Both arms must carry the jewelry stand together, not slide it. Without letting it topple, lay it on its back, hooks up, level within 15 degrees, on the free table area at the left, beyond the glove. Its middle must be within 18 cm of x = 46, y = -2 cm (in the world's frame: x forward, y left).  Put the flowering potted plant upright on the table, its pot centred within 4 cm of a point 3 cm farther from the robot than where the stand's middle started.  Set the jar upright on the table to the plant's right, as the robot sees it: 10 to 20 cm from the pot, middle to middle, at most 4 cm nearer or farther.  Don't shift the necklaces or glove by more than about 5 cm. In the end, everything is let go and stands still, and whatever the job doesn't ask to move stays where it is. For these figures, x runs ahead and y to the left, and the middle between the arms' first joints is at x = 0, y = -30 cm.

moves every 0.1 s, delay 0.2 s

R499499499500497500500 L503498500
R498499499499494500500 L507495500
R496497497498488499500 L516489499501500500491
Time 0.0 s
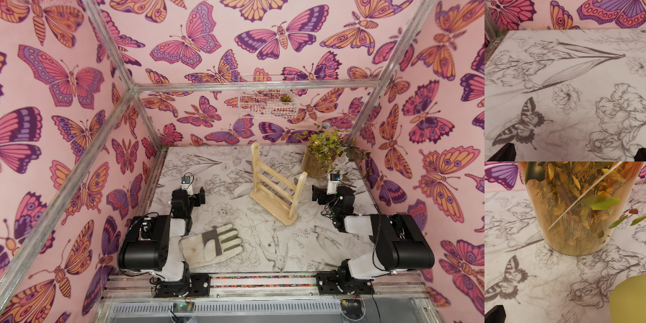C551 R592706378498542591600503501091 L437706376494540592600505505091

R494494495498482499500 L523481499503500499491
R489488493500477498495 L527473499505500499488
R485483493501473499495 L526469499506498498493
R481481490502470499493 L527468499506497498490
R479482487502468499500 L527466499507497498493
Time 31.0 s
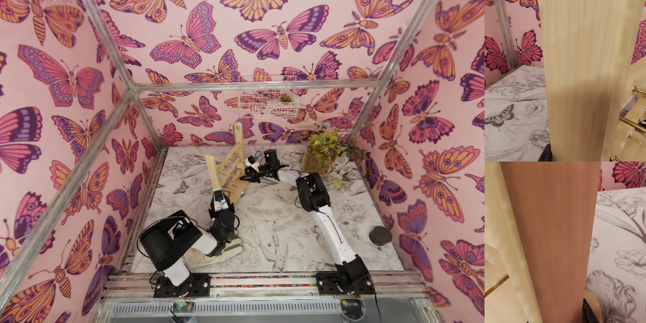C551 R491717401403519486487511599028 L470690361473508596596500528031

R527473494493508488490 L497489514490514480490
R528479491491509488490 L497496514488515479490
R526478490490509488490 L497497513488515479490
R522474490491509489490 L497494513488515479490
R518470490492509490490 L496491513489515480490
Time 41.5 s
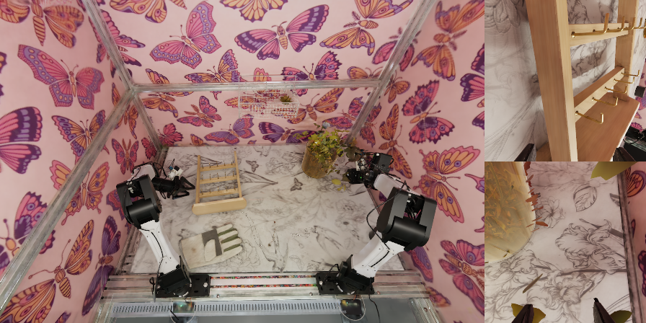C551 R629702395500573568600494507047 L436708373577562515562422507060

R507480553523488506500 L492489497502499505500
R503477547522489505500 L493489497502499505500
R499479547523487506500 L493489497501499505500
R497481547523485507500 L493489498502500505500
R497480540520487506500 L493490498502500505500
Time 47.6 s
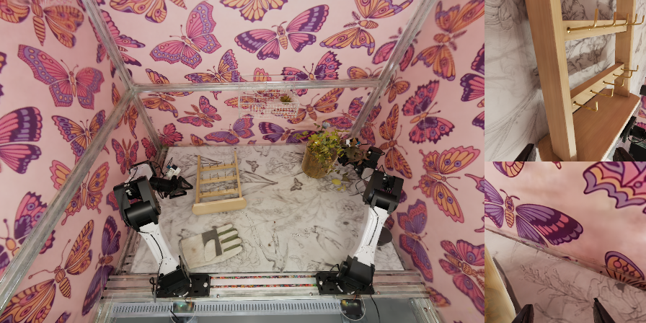C551 R625709440447520582584503554047 L434704372574565516565424505060

R465523510496479505500
R459525498494483505500
R457527490492487504500
R454526485492489503500
R453523483494490502500
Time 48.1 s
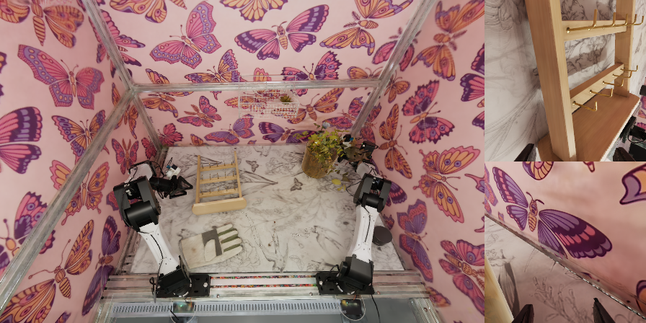C551 R616711447430516570571502571047 L434704372574565516565424505060

R449510482496490501500
R446495483501489500500
R445484483503489499500
R445486481503489499500
R448489478503491499500
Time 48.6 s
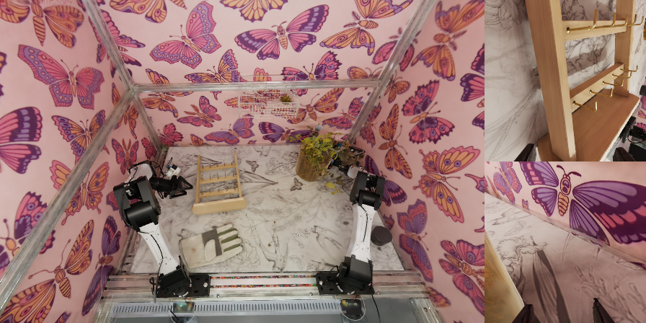C551 R601720441423519561563511577046 L434704372574565516565424505060

R451490477503492499500
R453490476503492499500
R455489476504493499500
R455490475503494499500
R456490473503495499500
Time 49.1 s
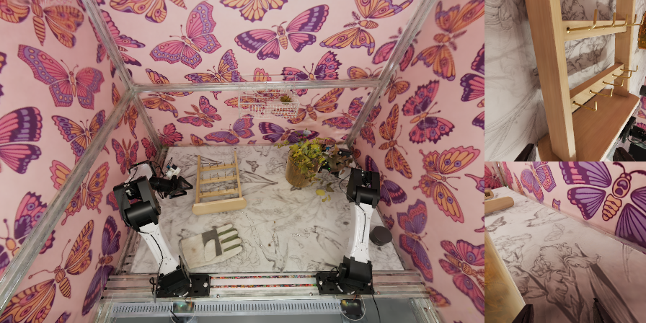C551 R583719432417520553555511583046 L434704372574565516565424505060

R456491473503496499500
R457491474503497499500
R459491474502498499500
R460492474
R461492473502499498500
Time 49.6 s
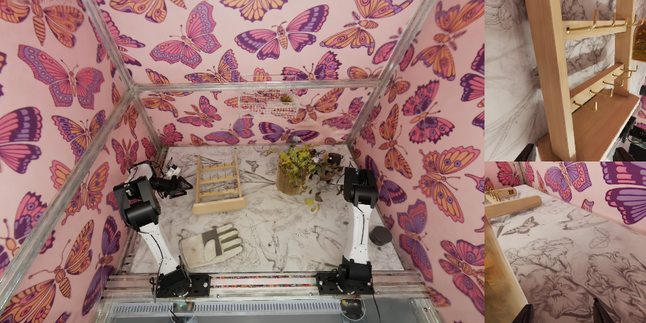C551 R568718421414519547549511586046 L434704372574565516565424505060

R461492472
R461492472
R464493473502500499500
R474493481
R479494484
